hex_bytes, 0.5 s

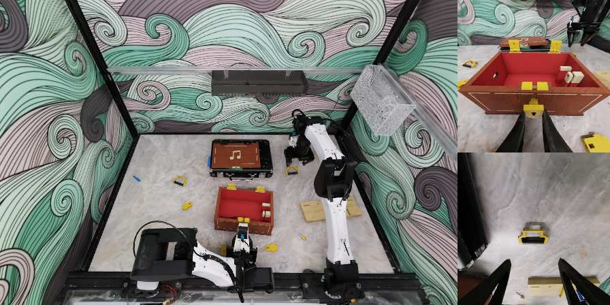R 306 798 617, 0 100 -1, 99 0 10, 73. L 46 794 296, 10 30 95, 100 -1 -10, 25. Camera 871, 0 76 65, 100 0 0

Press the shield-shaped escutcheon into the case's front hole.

80080080080080080034080F7F8829800800800FF0
